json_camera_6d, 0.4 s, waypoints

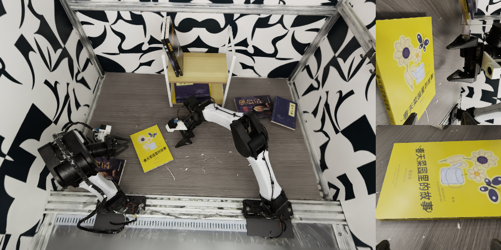R -69 61 954, -74 60 31, -43 -77 46, 90. L -272 83 880, 81 -17 56, 38 -58 -72, 40. Camera 904, 2 -50 -86
{"right": {"position": [-0.069, 0.061, 0.954], "rotation": [-0.520, -0.204, -0.830, -0.434, -0.773, 0.462], "gripper": 0.090}, "left": {"position": [-0.272, 0.083, 0.880], "rotation": [-0.444, -0.796, 0.411, 0.376, -0.581, -0.722], "gripper": 0.040}}

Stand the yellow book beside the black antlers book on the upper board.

{"right": {"position": [-0.068, 0.063, 0.955], "rotation": [-0.522, -0.201, -0.829, -0.441, -0.768, 0.465], "gripper": 0.090}, "left": {"position": [-0.275, 0.093, 0.882], "rotation": [-0.429, -0.781, 0.453, 0.366, -0.609, -0.704], "gripper": 0.040}}
